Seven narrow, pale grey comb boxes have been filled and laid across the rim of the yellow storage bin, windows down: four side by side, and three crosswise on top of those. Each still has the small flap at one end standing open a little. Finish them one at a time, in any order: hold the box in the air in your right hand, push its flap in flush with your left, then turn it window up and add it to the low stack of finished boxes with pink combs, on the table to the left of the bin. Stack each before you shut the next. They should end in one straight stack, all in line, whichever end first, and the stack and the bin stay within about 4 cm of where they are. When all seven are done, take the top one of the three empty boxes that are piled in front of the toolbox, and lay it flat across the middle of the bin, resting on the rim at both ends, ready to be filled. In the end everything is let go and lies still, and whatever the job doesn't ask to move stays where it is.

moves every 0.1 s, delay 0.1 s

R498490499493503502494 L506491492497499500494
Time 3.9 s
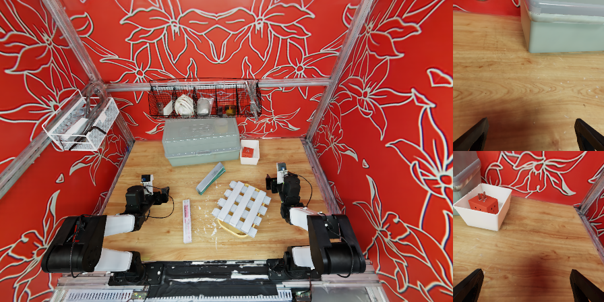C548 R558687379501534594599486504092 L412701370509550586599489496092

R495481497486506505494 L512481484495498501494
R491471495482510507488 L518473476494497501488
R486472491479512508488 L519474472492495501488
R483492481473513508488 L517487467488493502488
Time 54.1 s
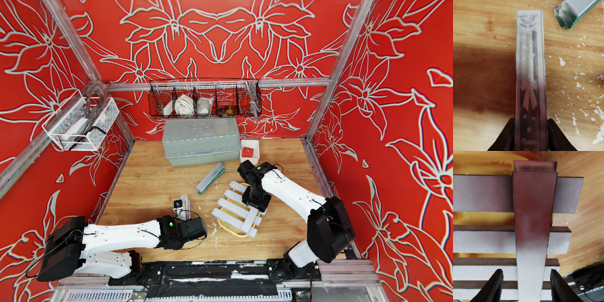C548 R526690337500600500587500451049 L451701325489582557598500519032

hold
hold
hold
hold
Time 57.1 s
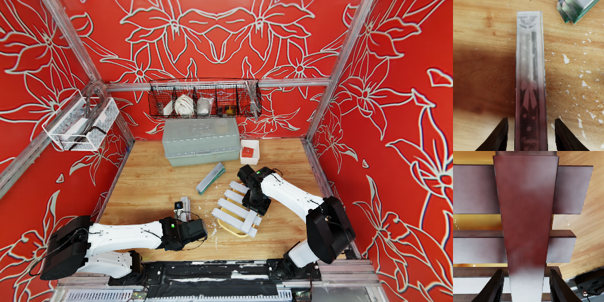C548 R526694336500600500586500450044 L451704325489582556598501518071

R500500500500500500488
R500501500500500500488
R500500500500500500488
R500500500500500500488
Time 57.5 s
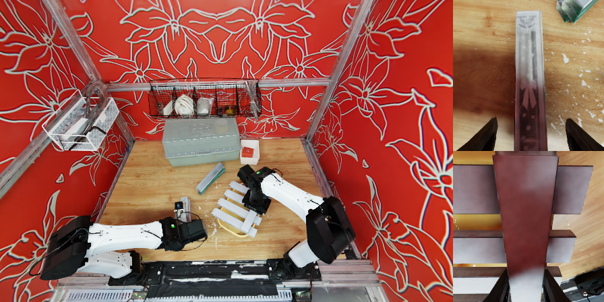C548 R526694336500600500586500450033 L451704325489582556598501518072

R500500500500500500488
R500500500500500500494
R500500500500500500494
R500501500500500500494
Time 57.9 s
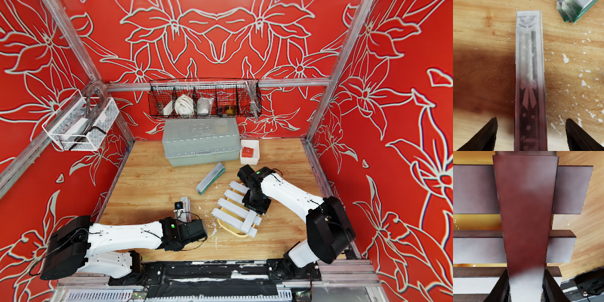C548 R526694336500600500586500450032 L451704324489582556598501518072

R500500500500500500504
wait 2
R500492500 L500496500
R500483500 L500492500
R500474501505494498500 L501483501
R499467502512488496500 L502474501
R499466503516483494500 L505468502501501493500
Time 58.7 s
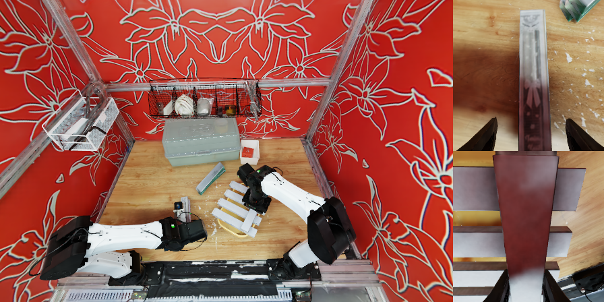C548 R525691336501600502587500451032 L450703324487582556598503518072

R501466504518481493500 L505467502501502488500
R501468508519480492500 L503471501500502486500
R500470510520480491500 L504474501499503486500
R498471512521480491500 L504477502499503486500
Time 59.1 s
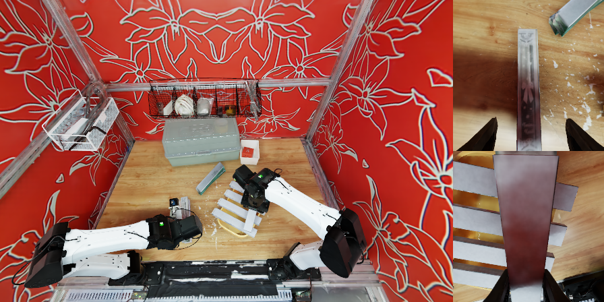C548 R524683335503598519595503469032 L451694324497582558598492518072

R497471515521480491500 L505477502499504486500
R495471517522480492500 L506477502499505485494
R493471518523480492500 L507478502499505485494
R491472519524479493500 L509479503499505484488
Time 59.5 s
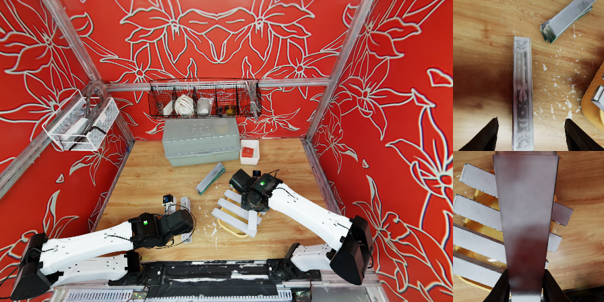C548 R523676336506593537599498489032 L450688324509581557596478516068

R490474520524479493500 L511479503500505484488
R490478520523480492500 L512478504500506483488
R488479520523480492500 L513477504501506483488
R485480520523479492500 L513477504501506482488
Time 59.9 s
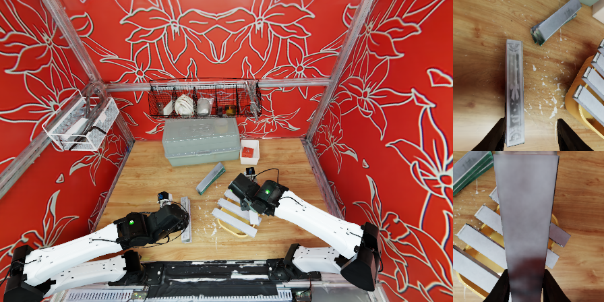C548 R521670339501583555599493510032 L451683325521580556592465515050

R484479521524479493500 L514477504502506482488
R483478521524479494500 L514477504502506481488
R481477522525479494500 L515477505502506481488
R479477522525479495500 L515476505502507481488
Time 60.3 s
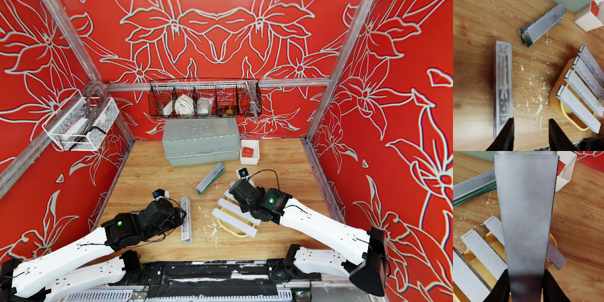C548 R518668343494572569594481528032 L452678326534576556586452514032

R477477521525479495500 L516476505503507481488
R476476521525479495500 L516475505503507480490
R475474521525478496500 L517475505504507480495
R474474522526478497500 L517473506504507480500
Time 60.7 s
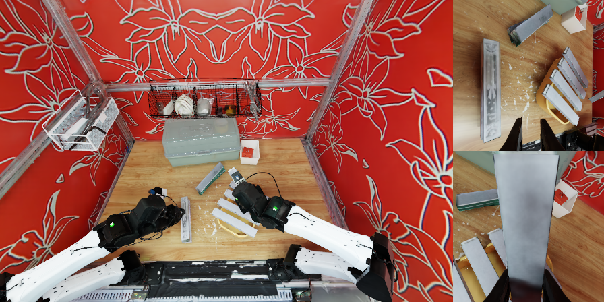C548 R514667346483560579584468543032 L453674327545571554578439513017

R473474521526478498500 L518473505505507480500
R472473520526477498500 L517472506505507479500
R471471519526476499500 L517471505506507479500
R471469518526476499500 L516470506506507478500
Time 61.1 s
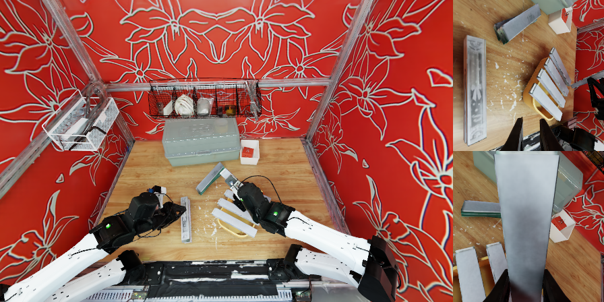C548 R509666351470547583571453552032 L455671328556564553569429512016

R470469516526475500500 L517470506506507478500
R469470515527475499500 L516470506506506478500
R469473514527474499500 L516469505507506478500
R470474512527474498500 L516468505507506477500
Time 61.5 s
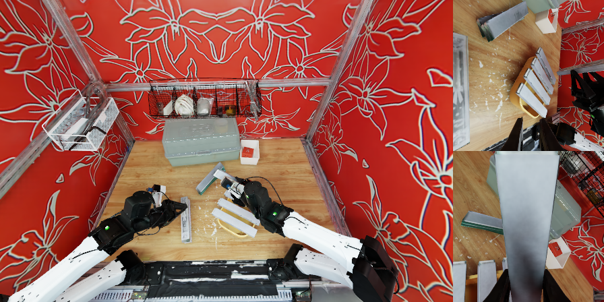C548 R503665355455534583557440556032 L457669329566554552558419511016

R471472511527474499500 L515468505507506477500
R471471509528474499500 L514467505507506477500
R472472508528474499500 L514466505508506477500
R473473506529473499500 L513466504509506477500
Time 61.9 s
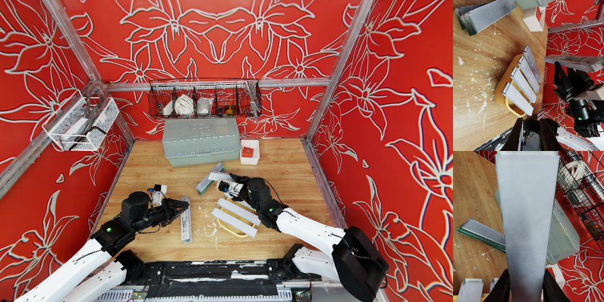C548 R498665360440524576541427555032 L460667330575543551544411510016

R474474504529473499500 L513467504509506477500
R475474502529473499500 L512466503509505477500
R476474501529473498500 L511465503510505477500
R477472501530473499500 L510465503510505477500
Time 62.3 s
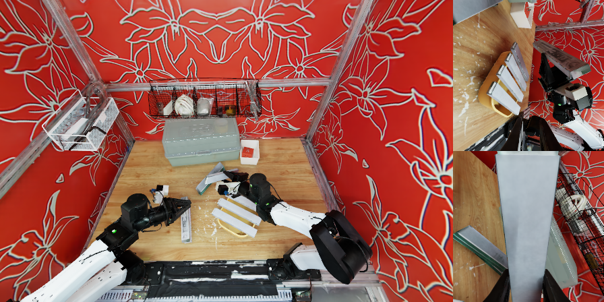C548 R492666363425515564525417550032 L462665331582530549529405510016

R477469502531474499500 L509466503510505478500
R478468501531474499500 L509467503510505478500
R480471499531474499500 L508467502511505478500
R483475498529476499500 L509467502511504482500
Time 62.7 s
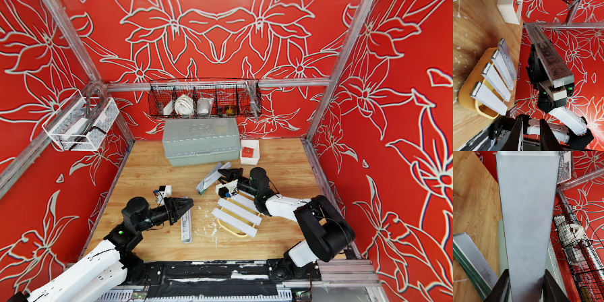C548 R486664365412508547511408537032 L465665332586517548514402511016

R486479497525478498500 L509466502512503486500
R489482496522481498500 L510464501512503490500
R492483497518485500500 L508469500511503492500
R493489498517486499500 L508471501511502493500
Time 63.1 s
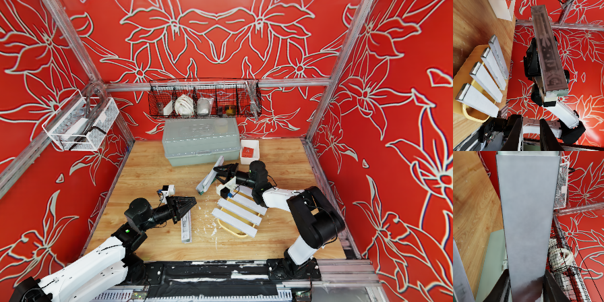C548 R482661365405503530503402519032 L468664334588510546506401511016

R493492499517486498500 L508472503511501494500
R493491501518485498500 L509472503510501494500
R495491501514488499500 L506471503511501494500
R497494500510492499500 L504469503511500494500
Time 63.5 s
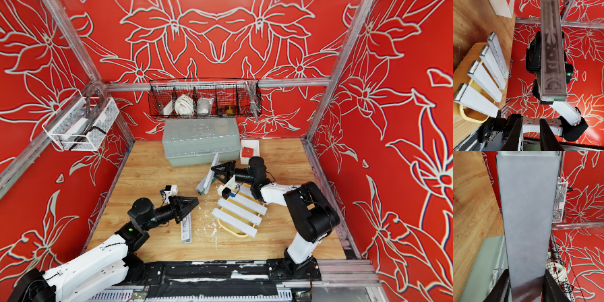C548 R481660365402502520500400508032 L469665334588511546506401511016

R499496499506495500500 L503468502511501494500
R500496501505497500500 L503468501511501494500
R500495502504498501500 L502468501511501494500
R500495503504498501500 L502468501511501494500
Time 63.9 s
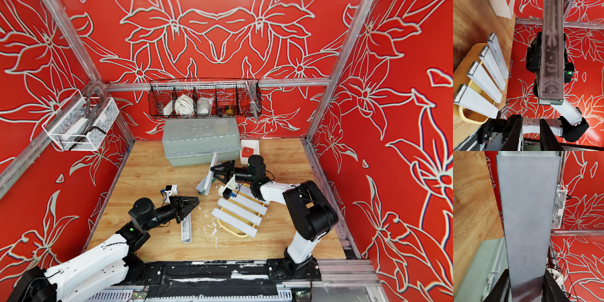C548 R480660364401502516498400504032 L470665334588510546506401510016

R500496503503498501500 L502472501510501494500
R500496502 L501480500508501496500
R500497501 L500489499505501498500
R500497500 L500495499
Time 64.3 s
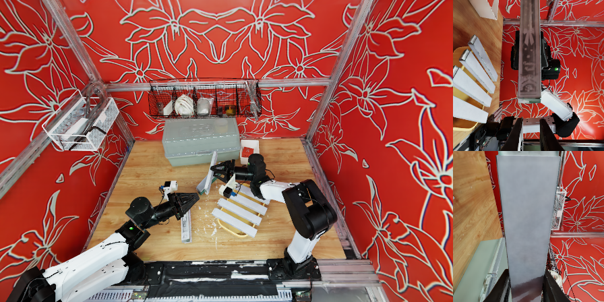C548 R480659365401502514498400503032 L470658335588502547501400503016

R500498501
hold
L500502499
L500502499
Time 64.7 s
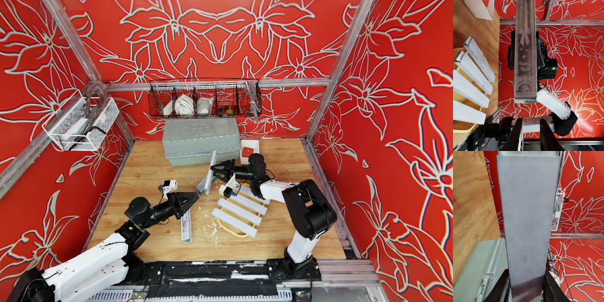C548 R480659365401501514499400501032 L470656335588501547500400501016

L500502499
L500502500
L500503500
L500503500
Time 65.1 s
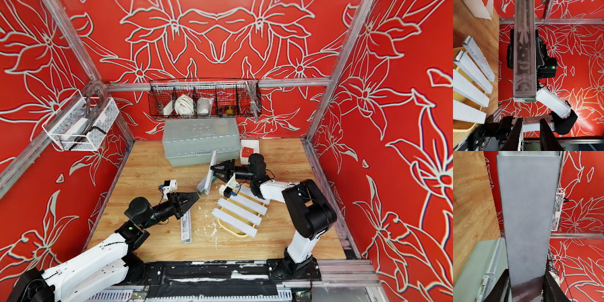C548 R480659365401501514499400501032 L470656335589501546501400500016

L500503500
L500502500
L500502500
L500502500
L500502501
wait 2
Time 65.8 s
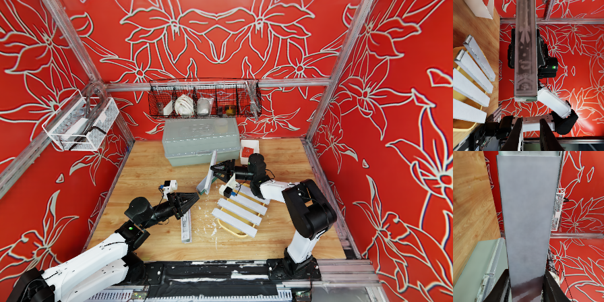C548 R480659365401501514499400501032 L470657335589501546501400501016

L503501501
L506501502
L508500504
L509497504
L508493505502498498500
L508492506503498498500
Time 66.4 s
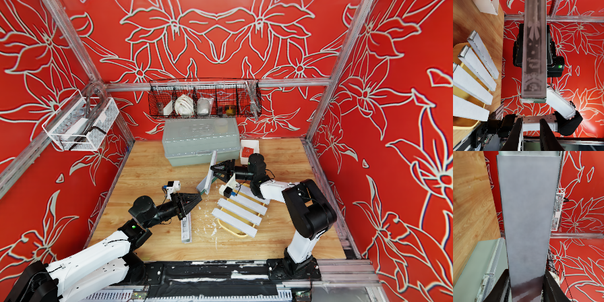C548 R480659365401501514499400501032 L473659335590504544503400504016

L506491506503498498500
L506491506503498498500
L507491505503498497500
L508492505503498497500
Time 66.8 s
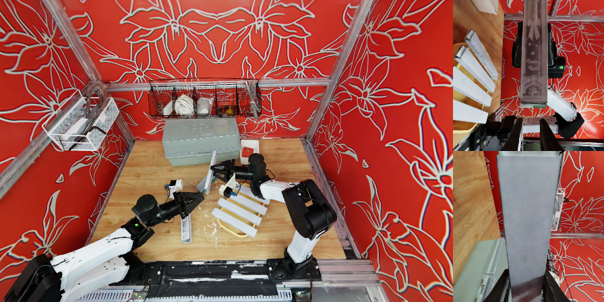C548 R480659365401501514499400501032 L475659336590504544503400504016

L506493505502497498500
L505491506503497497500
L506490507503497497500
L505493507502498498500
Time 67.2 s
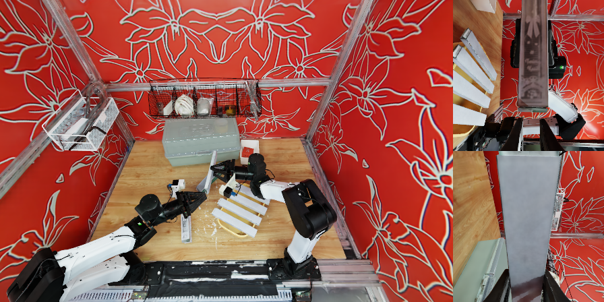C548 R480659365401501514499400501032 L478659336590504544503400503016

L504493508502498498500
L503492509502498497500
L502493508502498498500
L500493509502498498500
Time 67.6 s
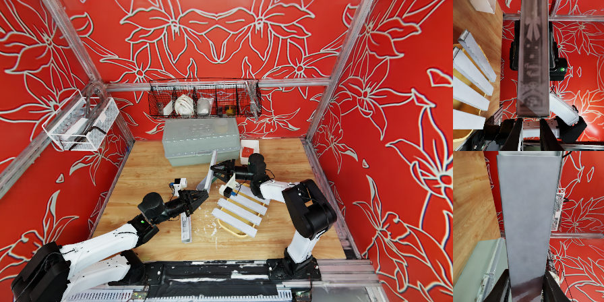C548 R480659365401501514499400501032 L479659338590504544503400503016

L498492510502498497500
L497493510502498498500
L496494512502498498500
R499500498 L495494512502498498500
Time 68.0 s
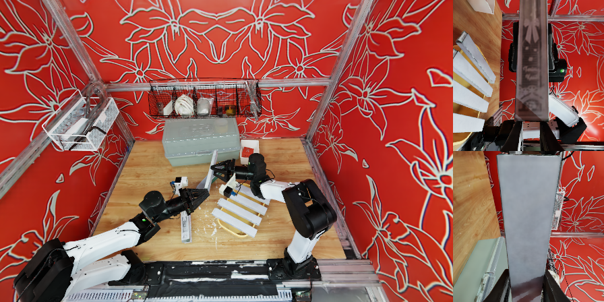C548 R480659365401501515499400501032 L480658339590504544503400503016

R499500498 L495494513502498498500
R499501497 L494494514502497498500
R499500496 L493494515502497498500
R499500496 L493494516502496498500
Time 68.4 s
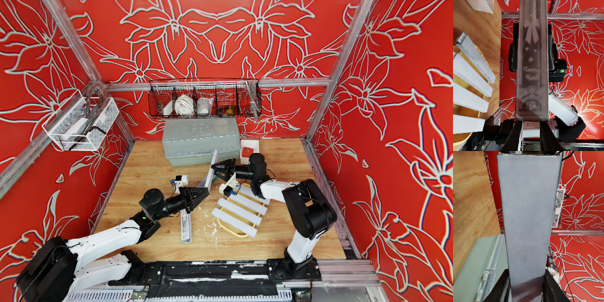C548 R481659367401501517499400501032 L479658340591504541503400503016

R499500495 L492494518502495498500
R498500494 L500500500500500500500
R498500494
R498500494
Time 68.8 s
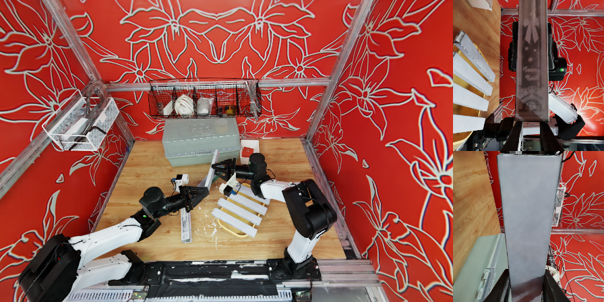C548 R481659367401501517499400502032 L479658341592504539503400503016

R498500495 L498500503
R498500496 L498500504
R499500497 L498500505
R499500497 L498500505
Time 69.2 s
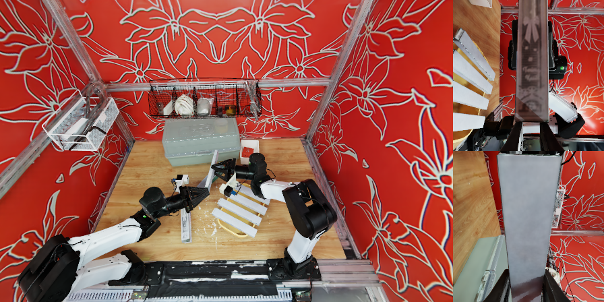C548 R481659366401501516499400502032 L480658340592504538503400503016

R499500497 L496500495
R499500497 L494500485
R499500498 L484501487500497500540
R502500502 L476504494500497500540
R505500508500505500500 L479510511498498501532
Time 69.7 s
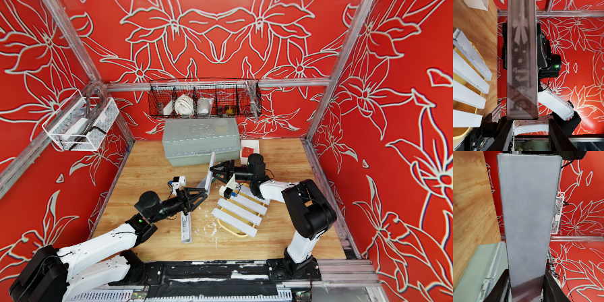C548 R479659363401501510499400502032 L477655337591501542501400500044

R505500510500506500500 L485516524497500502512
R505500510500506500500 L498515529497503502506
R504499508501505500500 L506503526500505499500
R503499506501504500500 L510489520504506497500
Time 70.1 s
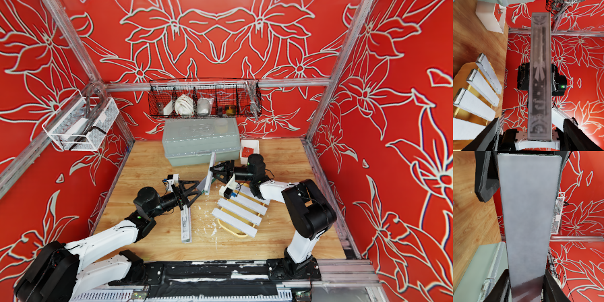C548 R480659363401501511499400502032 L471662348586507550504400507066

R502499504 L513483514507506496500
R502498503 L515486509506505496500
R501498501 L515491506504504497500
L514493504503504498500
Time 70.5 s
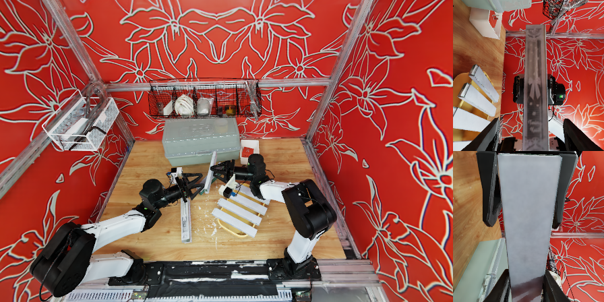C548 R480659365401501514499400502032 L473660355586504551503400504066

L512493501503504498500
L512494499502504498500
L512496497502503498500
L514496497501503498500
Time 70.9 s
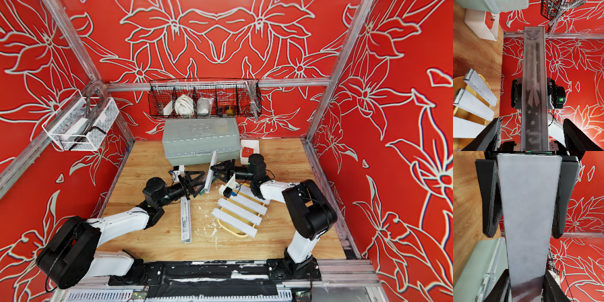C548 R480659365401501514499400501032 L476660356586503551502400503066

L514496498501503498500
L513495499501503498500
L510496498501503498500
L507497497501504498500
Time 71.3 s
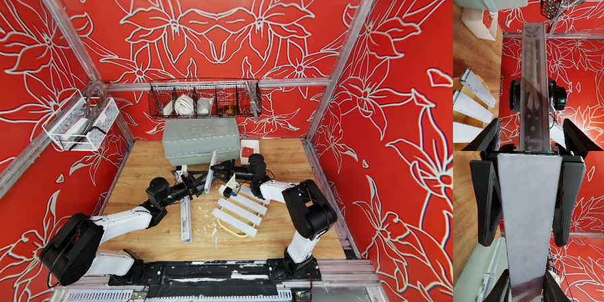C548 R480659365401501514499400501032 L478659357586503552502400502066

L506497496501504498500
L506497496501504499500
L505497496500504499500
L506497495500505499500
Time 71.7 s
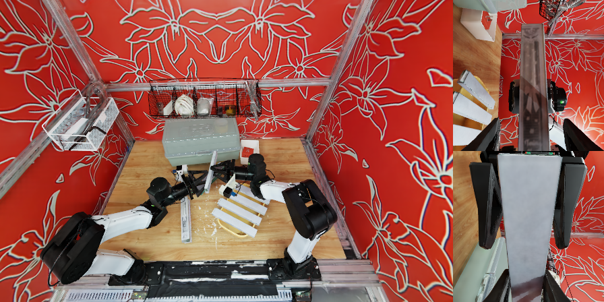C548 R480659365401501514499400501032 L478659357585502552502400501066

L505498495500504499500
L505500495500504499500
L503500496500503499500
L502500497
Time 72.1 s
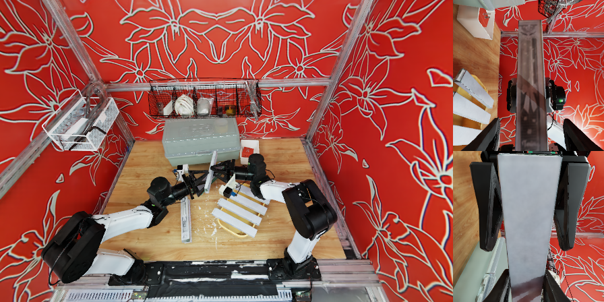C548 R480659365401501514499400501032 L479659357586501551501400501066

hold
hold
hold
hold
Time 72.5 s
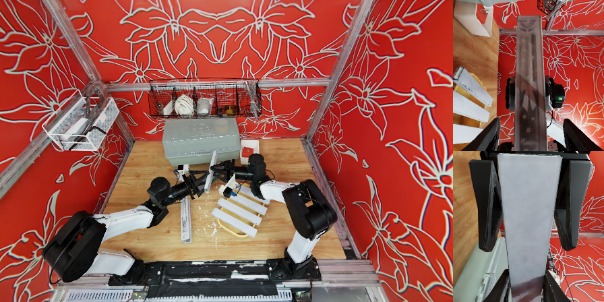C548 R480659365401501514499400501032 L480658356587501549500400501066

hold
L499501500500500500494
L499501500500500500494
L499501500499500500488
L499502500499500501488
L499502500499500501488
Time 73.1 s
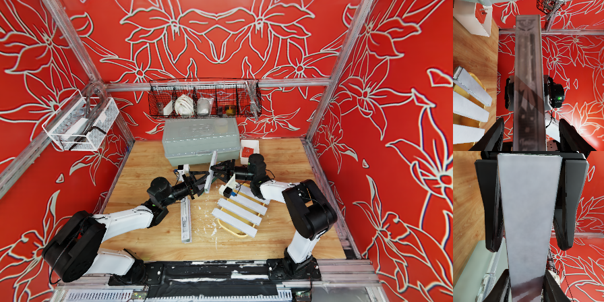C548 R480659365401501514499400501032 L480658356587500549500400501054

L499502500499500501488
L499502501499500501488
L499502501499499501488
L500501500500500501488
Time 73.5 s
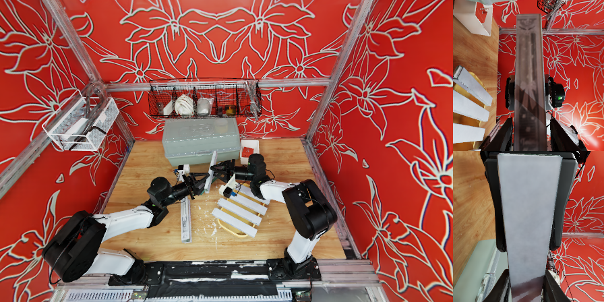C548 R480659365401501514499400501032 L480658356587501549500400501036

L500500500500500500488
L499500501500499500488
L500500500500500500494
L500500500500500500494
